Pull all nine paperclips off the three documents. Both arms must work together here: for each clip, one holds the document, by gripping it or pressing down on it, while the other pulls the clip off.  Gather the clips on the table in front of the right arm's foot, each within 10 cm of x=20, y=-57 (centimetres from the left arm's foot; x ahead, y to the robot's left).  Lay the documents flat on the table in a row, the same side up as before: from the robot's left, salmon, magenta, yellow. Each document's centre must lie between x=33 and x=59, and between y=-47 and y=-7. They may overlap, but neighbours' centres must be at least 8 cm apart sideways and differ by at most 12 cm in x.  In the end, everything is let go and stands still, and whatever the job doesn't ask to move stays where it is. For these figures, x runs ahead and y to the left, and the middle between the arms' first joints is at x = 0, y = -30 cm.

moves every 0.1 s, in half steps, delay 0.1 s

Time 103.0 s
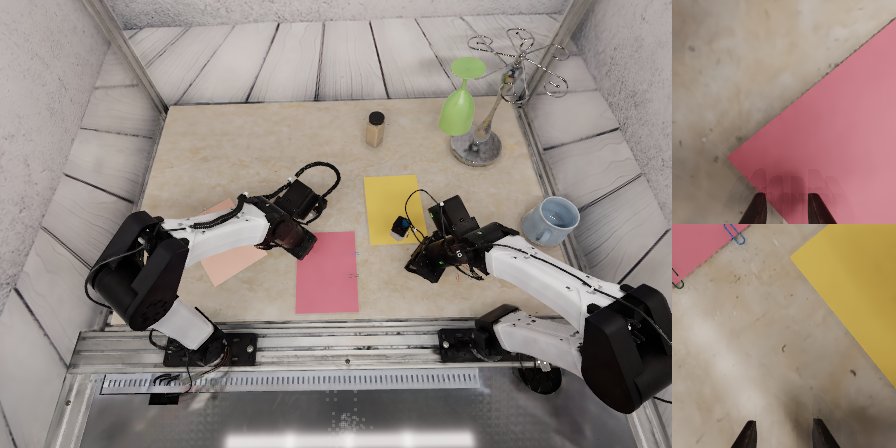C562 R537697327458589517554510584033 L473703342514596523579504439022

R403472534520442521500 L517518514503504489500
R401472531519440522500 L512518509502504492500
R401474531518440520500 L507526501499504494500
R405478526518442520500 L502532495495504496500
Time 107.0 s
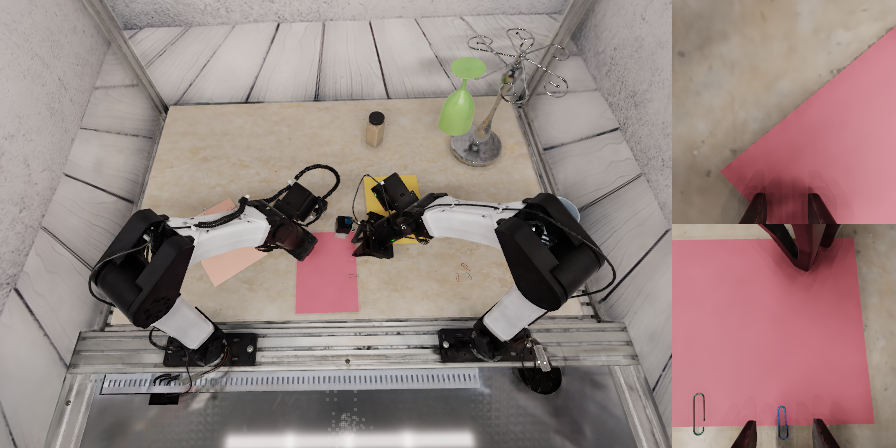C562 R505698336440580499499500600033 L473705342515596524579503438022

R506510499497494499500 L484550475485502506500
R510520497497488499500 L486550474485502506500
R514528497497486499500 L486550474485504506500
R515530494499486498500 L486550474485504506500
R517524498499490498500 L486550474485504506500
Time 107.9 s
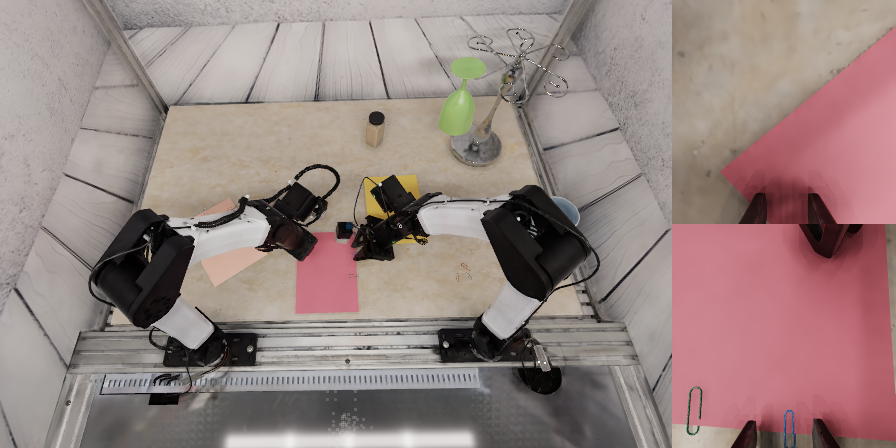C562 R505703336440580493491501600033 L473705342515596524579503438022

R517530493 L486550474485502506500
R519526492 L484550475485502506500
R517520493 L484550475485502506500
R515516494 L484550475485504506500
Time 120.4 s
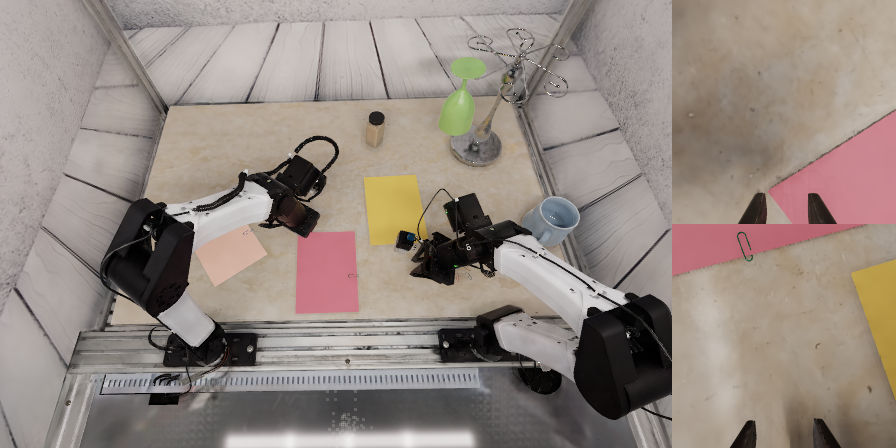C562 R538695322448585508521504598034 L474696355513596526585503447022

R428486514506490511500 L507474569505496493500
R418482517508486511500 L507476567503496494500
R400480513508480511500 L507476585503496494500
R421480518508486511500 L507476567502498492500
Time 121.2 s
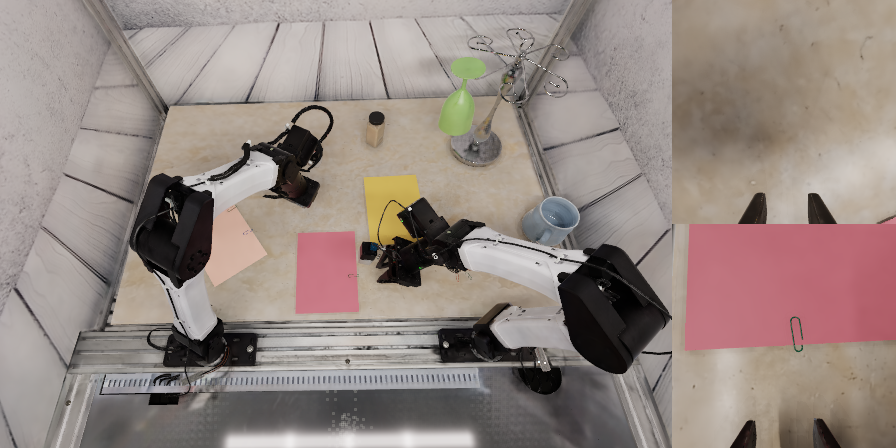C562 R518697319444583497501504600034 L473694372511595528589503454022

R442490520507498510500 L506482528503502494500
R451488519507500508500 L504482525503502494500
R458490518506500506500 L507482521503502494500
R462492518507502505500 L508482519503502494500
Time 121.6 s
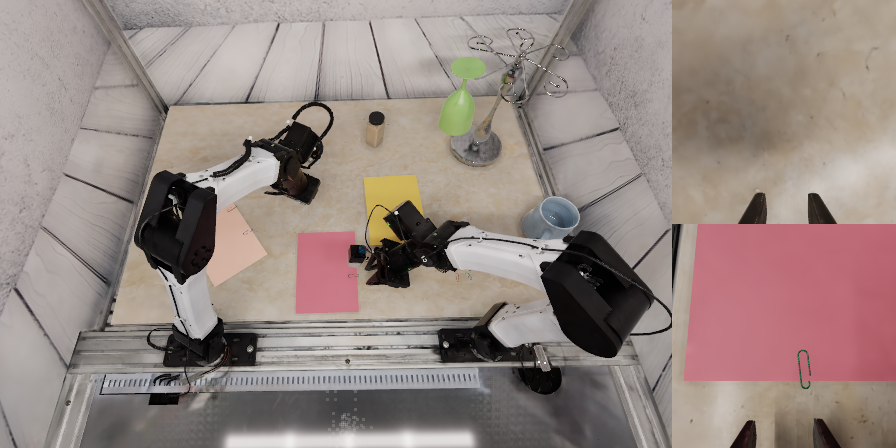C562 R513698318442581495498504600034 L473694374511596528589503455022

R464496517507502505500 L508482519503502494500
R466498516506502503500 L508482519502502492500
R467502515505502502500 L509482518504502491500
R470500516505504502500 L508480519505502493500
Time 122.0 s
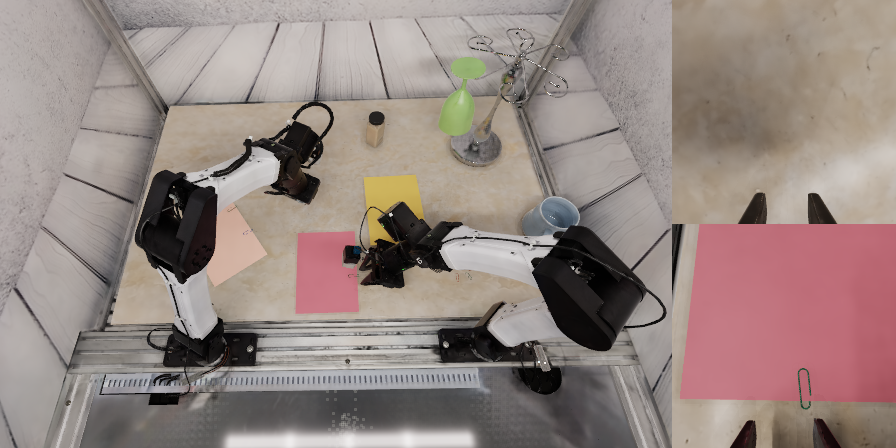C562 R510699318441581495496504600034 L473694374510596527589503455022

R474494519506504503500 L509482518505502493500
R477490521508504502500 L509482518505502493500
R481490519508504502500 L509480518504502491500
R483492518507504501500 L509482518504504491500
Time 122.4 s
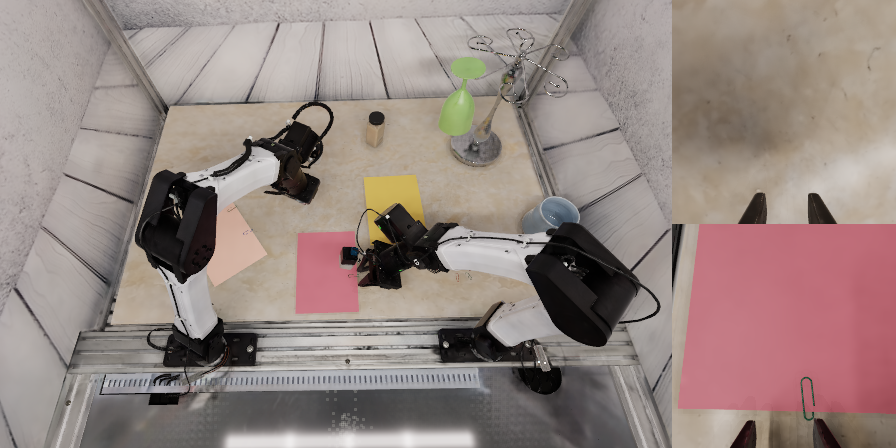C562 R508700318441580494496504600034 L473694374510596527589503455022

R483492518507504501500 L509482518504504491500
R483492518507504501500 L509482518505502493500
R483492518507504501500 L509480518505502493500
R483492518507504501500 L509480518505502493500
R483492516507502501500 L509482518504502491500
R483492516507502501500 L509482518504502491500
R483492516507502501500 L509482518505502493500
R483492516507502501500 L509482518505502493500
R484492517507502501500 L509480518505502493500
R486494517505504502500 L509482518504502491500
R491496512 L509482518504502491500
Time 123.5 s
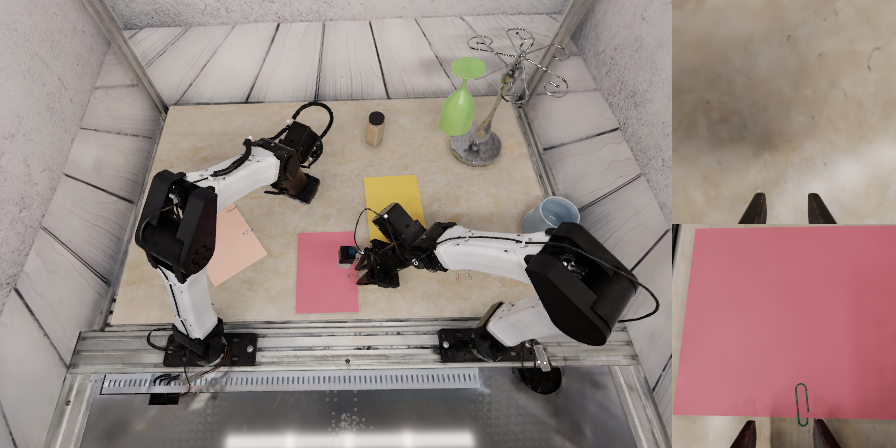C562 R507699319441580496496502600034 L473694374510596527589503455022

R495500507 L509482518505502493500
R497500506 L509480518505502493500
R496500505 L509480518505502493500
R496500505 L509482518504502491500
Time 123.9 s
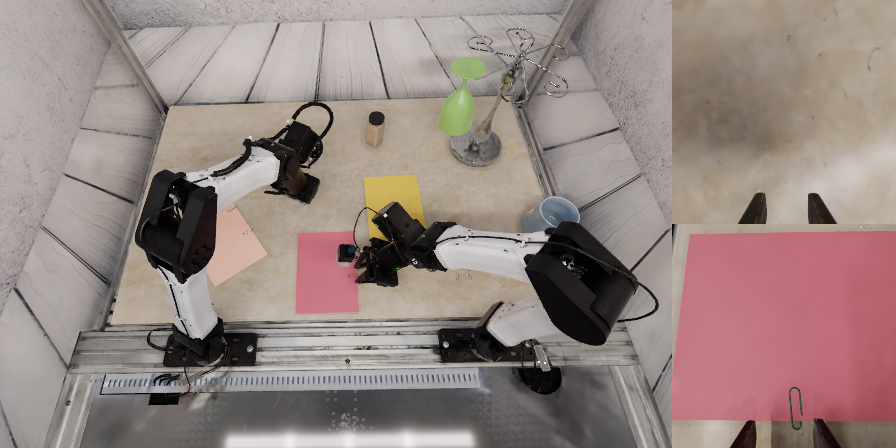C562 R506699320440580497497502600034 L473694374510596527589503455022

R496500505 L509482518504502491500
R496500505 L509482518505502493500
R496500505 L509482518505502493500
R497500506 L509482518505502493500
R497500504 L509480518504502491500
R497498504 L509482518504502491500
R497498504 L509482518505502493500
R497498504 L509480518505502493500
R497508506500494500500 L509480518505502493500
R496518509502488499500 L509480518504502491500
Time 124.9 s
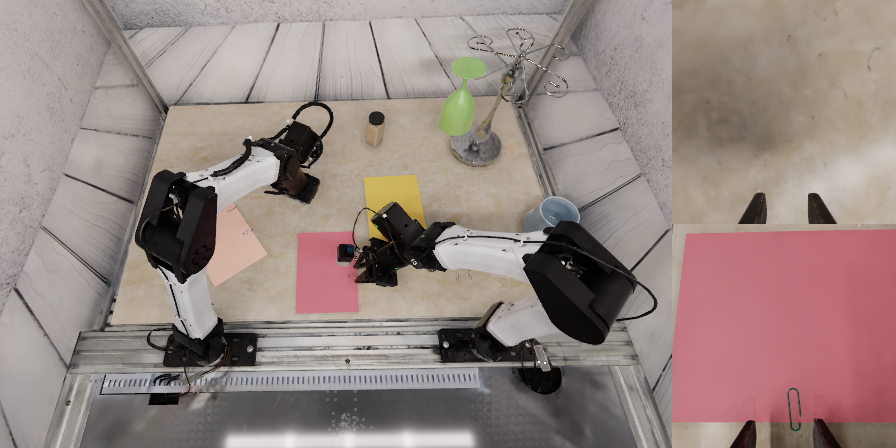C562 R506699320440580497498502600034 L473694374510596527589503455022

R498516508503488501500 L509482518504502491500
R498514505502488504500 L509480518505502493500
R497510504503488505500 L509482518505502493500
R497514504501490506500 L509482518505502493500
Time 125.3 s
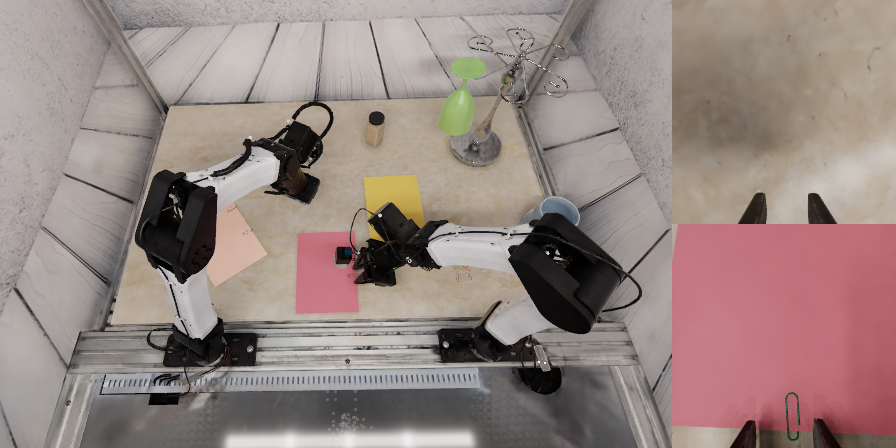C562 R506703321442582495494501600034 L473694374510596527589503455022

R500514500500492504500 L509482518504502491500
R502514499500494504500 L509482518504502491500
R504516495498496505500 L509480518505502493500
R506518494 L509480518505502493500
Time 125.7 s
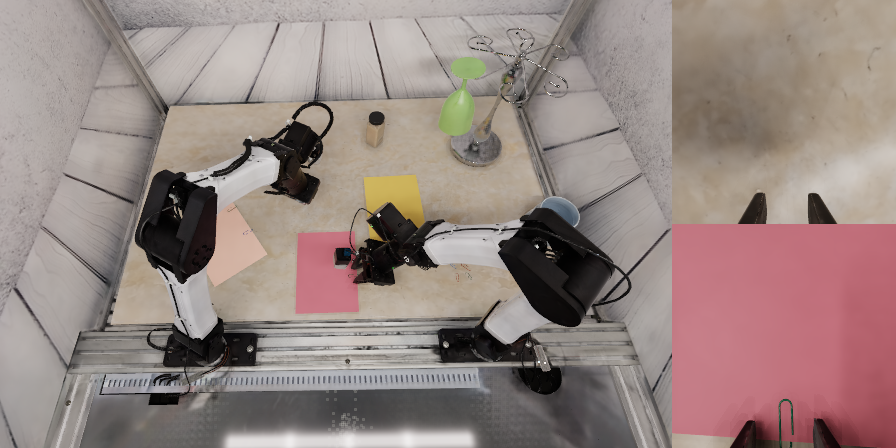C562 R505704322441581495491500600034 L473694374510596527589503455022

R510518493 L509480518505502493500
R511516492 L509482518504502491500
R513516491 L509482518504502491500
R513518491 L509482518505502493500
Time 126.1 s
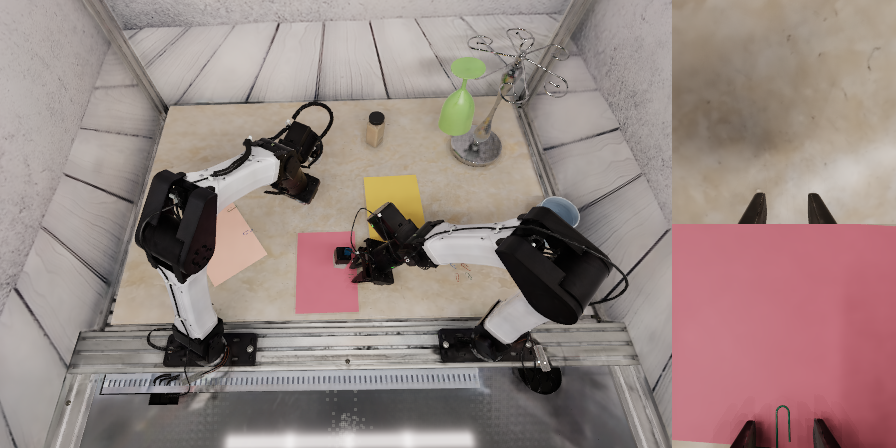C562 R504704322439579495491500600034 L473694374510596527589503455022

R513516491 L509480518505502493500
R513516491 L509480518505502493500
R513516491 L509480518504502491500
R513516491 L509482518504502491500
R513516491 L509480518505502493500
R513516491 L509482518505502493500
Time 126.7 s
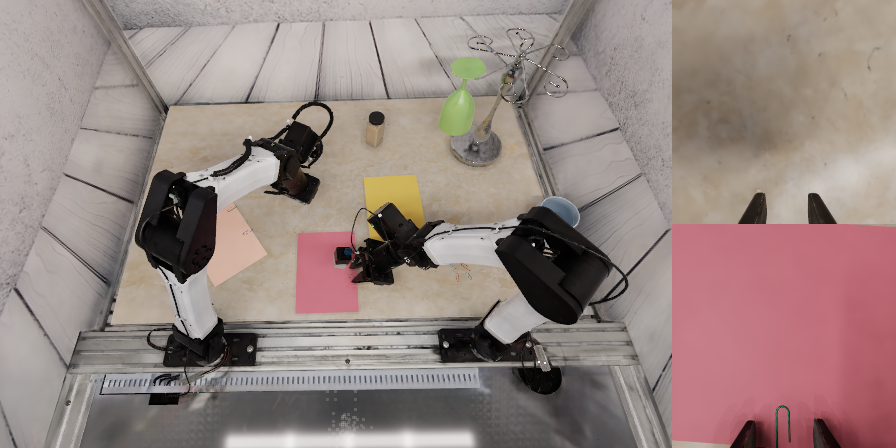C562 R504704322439579495490499600034 L473694374510596527589503455022

R513516491497498495500 L509482518505502493500
R513516491496498493500 L509482518504502491500
R514516492496500493500 L509482518504502491500
R514516492496500493500 L509480518505502493500
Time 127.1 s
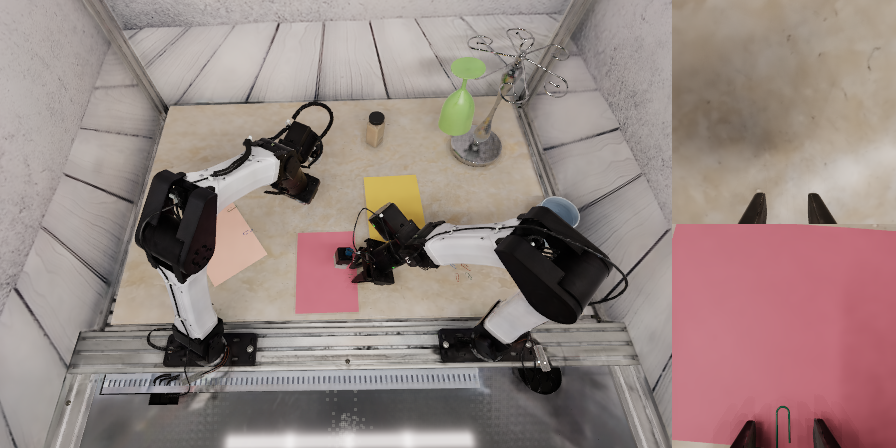C562 R504704322438578494490499599034 L473694374510596527589503455022

R514516492496500493500 L509482518505502493500
R514516492496500493500 L509482518505502493500
R513516491495500491500 L509480518504502491500
R513516491497500490500 L509482518504502491500
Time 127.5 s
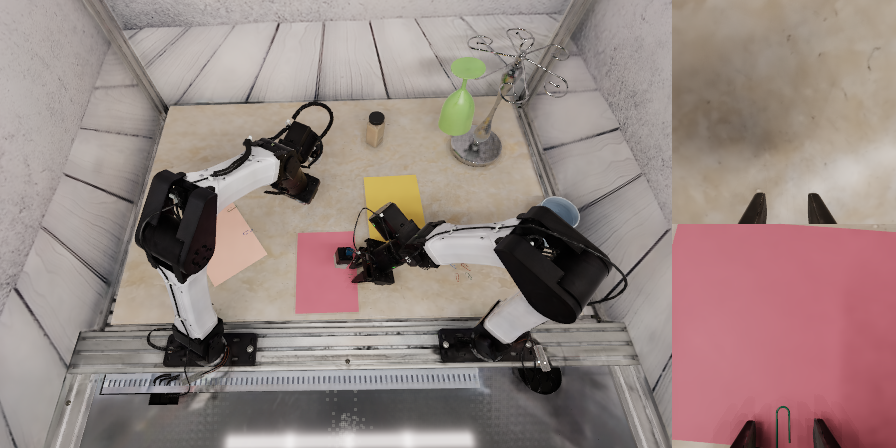C562 R504704322437578494489499599034 L473694374510596527589503455022

R514516492497502490500 L509480518505502493500
R514516492497502490500 L509480518505502493500
R515516494497502490500 L509480518505502493500
R515516494497502490500 L509482518504502491500
R515516494497502490500 L509480518504502491500
R515516494497502490500 L509480518505502493500
R515516494497502490500 L509482518505502493500
R515516494497502490472 L509482518505502493500
R515516494497502490472 L509480518504502491500
R515514499500504491486 L509482518504502491500
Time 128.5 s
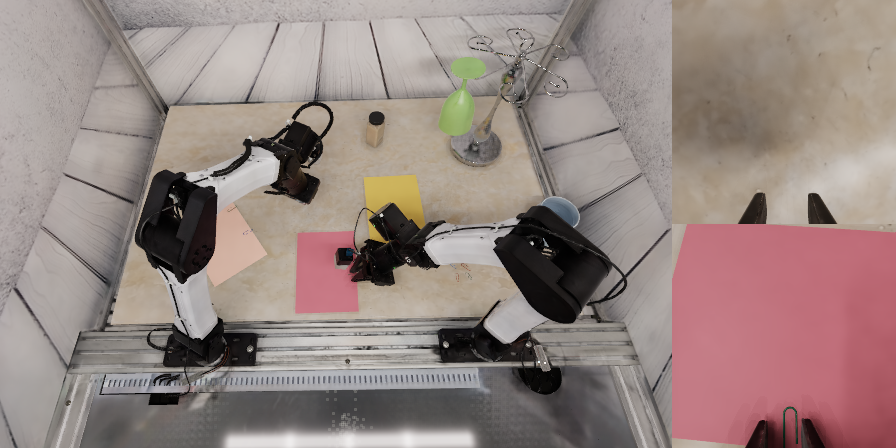C562 R504704321437577492488501599014 L473694374510596527589503455022

R516516500500504491500 L509482518504502491500
R516516500500504491500 L509482518505502493500
R515516499499504489500 L509480518505502493500
R513506500499502489500 L509482518505502493500
R512496501499504489500 L509480518504502491500
R508470502499504489500 L509480518504504491500
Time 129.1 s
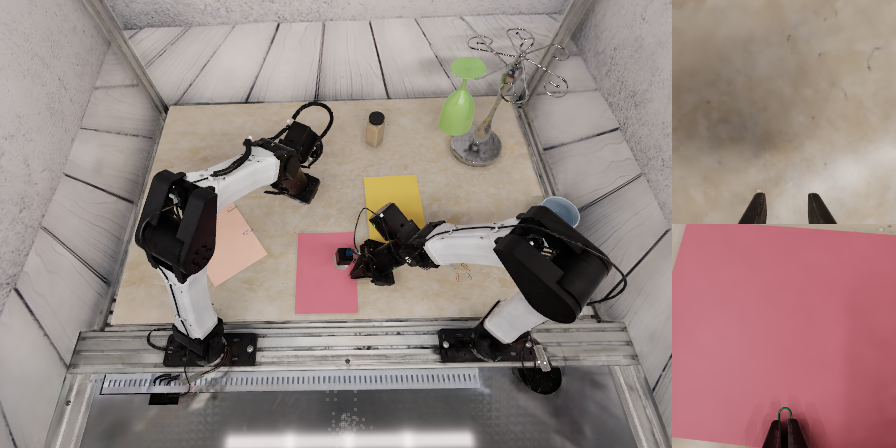C562 R504704321437577492488501599006 L473694374510596527589503455022

R503446505499504489500 L509482518504504491500
R500434513501504493500 L509482518504502491500
R494428522 L509480518504502491500
R498448547 L509480518506504490500
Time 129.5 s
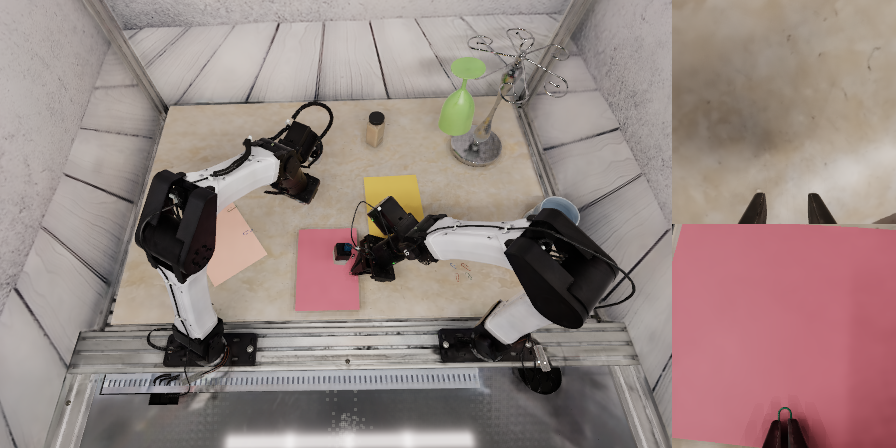C562 R504700322440580492490502599006 L473694374510596527589503455022

R505468568 L509480518506504490500
R506480558 L509480518506504490500
R506488558 L509482518506504490500
R504488557 L509482518506504490500
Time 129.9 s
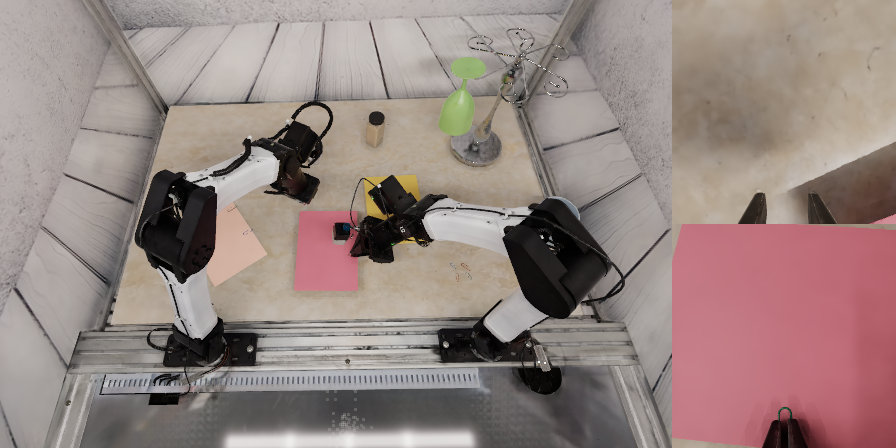C562 R505696333441581495493500600006 L473694374511596527589503455022

R498484567497494504500 L509482516506502490500
R499482578 L509482513505502493500
R500480575497496504500 L509482513505502493500
R499482569497494504500 L507484512505502493500
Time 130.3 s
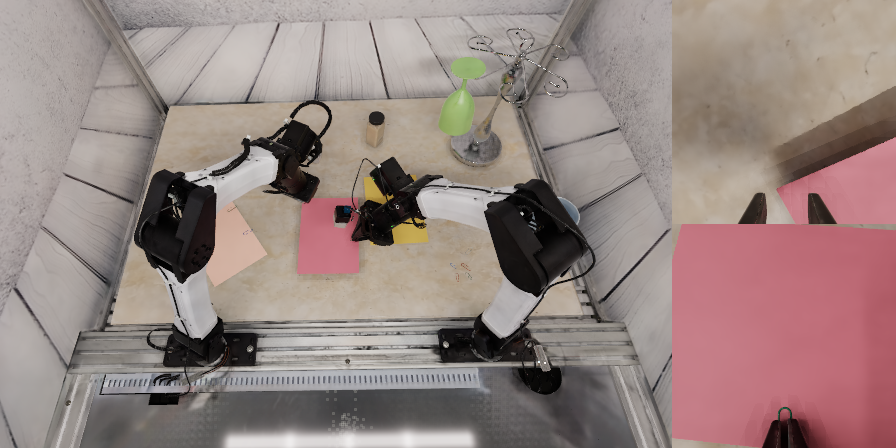C562 R505697345442581495492501600006 L473694374512595527589501454022

R501482570497496504500 L507484512505502493500
R504484571497494504500 L507484512505502493500
R502484567496496505500 L507484512505502493500
R502484572496496505500 L507484512505502493500
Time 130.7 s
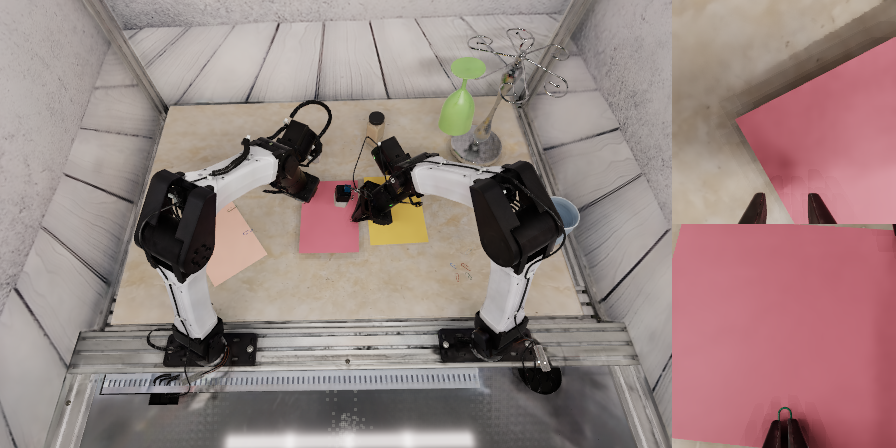C562 R506697358442581496492499600006 L473694375513595527589501454022

R503486569495496503500 L506484511505502493500
R503486564495496503500 L507484508506502494500
R504492562493496504500 L514486522506502494500
R504500559492496502500 L521488534504502495500
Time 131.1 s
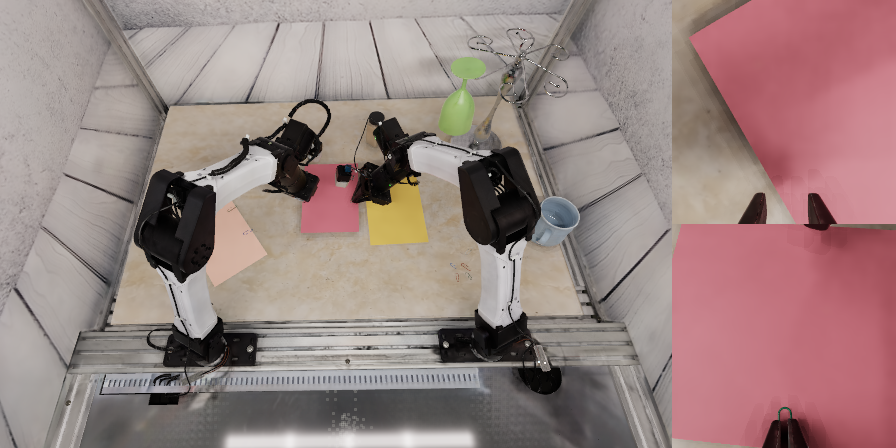C562 R506698372441581497492498600006 L474694375514595528589500454022

R503514539492496502500 L531500554504502495500
R502526517492496502500 L538516566503502494500
R500526496493498504500 L530538547
R496522493494498506500 L521548530
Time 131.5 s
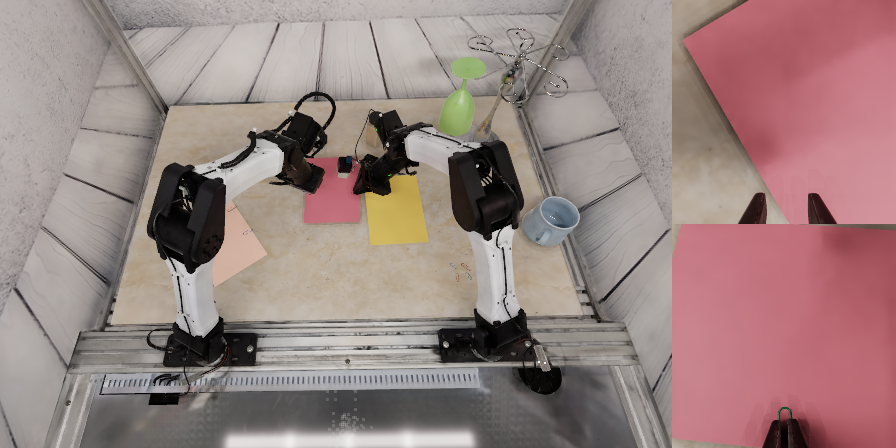C562 R507702380442581495491499600006 L477695382515594530589500454022

R496512493496498505500 L512540518
R497512495496498505500 L511532517
R499508494495500503500 L507534508501502497500
R501506493495500503500 L503540501
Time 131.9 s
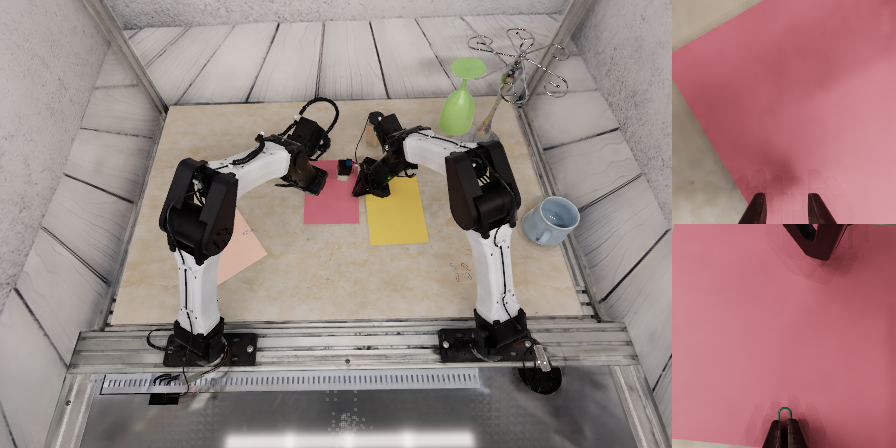C562 R507704380441581495490499600006 L479701384516594530589499454022

R500506491494500501500 L497546490492502502500
R500506491494500501500 L493546483490502503500
R501506493494500501500 L495536487490502503500
R501506493494500501500 L492542481488502504500
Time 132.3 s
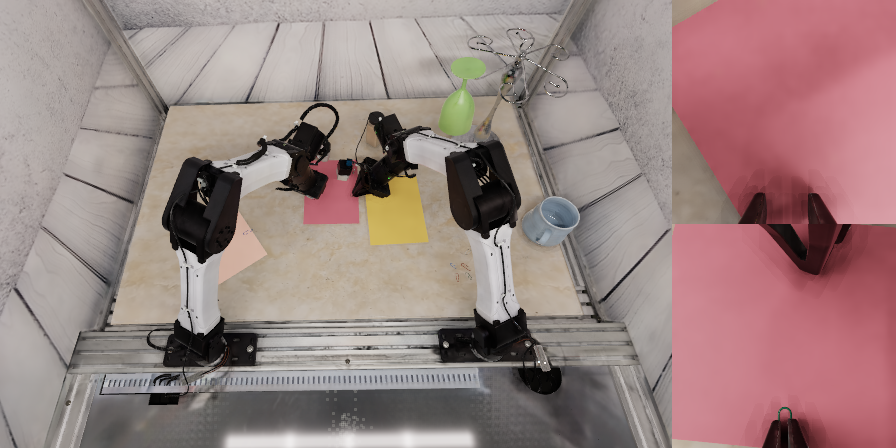C562 R507704380441580495490499600006 L479705384516595529589499454022

R501506493494500501500 L490548478485502506500
R501506493494500501500 L488554474483502507500
R501506493494500501500 L487556471481502508500
R501506493 L487560468481502508500
R501504493 L485564465480502509500
R501504493 L482568462478500510500
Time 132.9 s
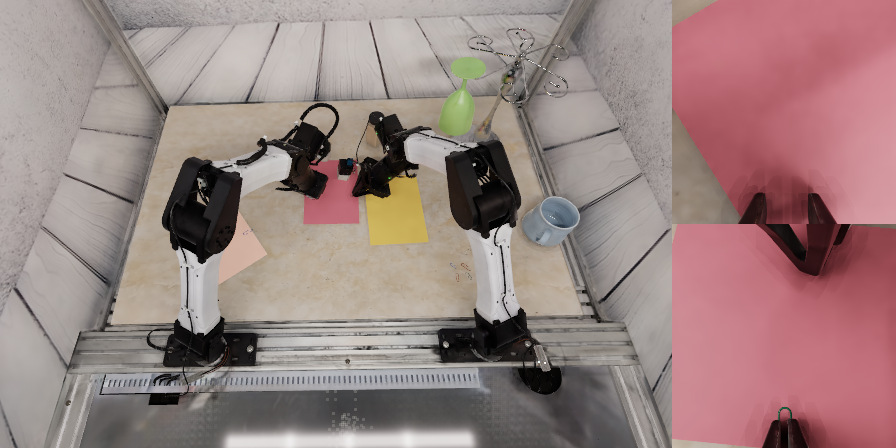C562 R507704380440580494491500600006 L479705384516595528589499454022

R501504493 L484570461478500510500
R500504496 L484570461478500510500
R500504496 L482570462478500510500
R500504496 L482570462478500510500
R503504496 L484570461478502510500
R503504496 L484570461478502510500
R503504496 L484570461478500510500
R501504497 L484570461478500510500
R501504497 L482570462478500510500
R501504497 L484570461478500510500
R503504496 L484570461478500510500
R503504496 L482570462478500510500
R503504496 L484570461478502510500
R501504497 L482570462478500510500
R503504496 L484570461478500510500
R504504498 L484570461478500510500
R504504498 L484570461478500510500
R503504496 L482570462478500510500
R503504496 L484570461478502510500
R503504496 L484570461478502510500
R504504498 L482570462478500510500
R503504496 L482570462478500510500
R504504498 L484570461478500510500
R503504496 L484570461478500510500
R504504498 L482570462478500510500
R503504496 L482570462478500510500
R502498499 L484570461478502510500
R502492499 L484570461478500510500
R503480501 L482570462478500510500
R504470503 L482570462478500510500
R508464502 L484570461478500510500
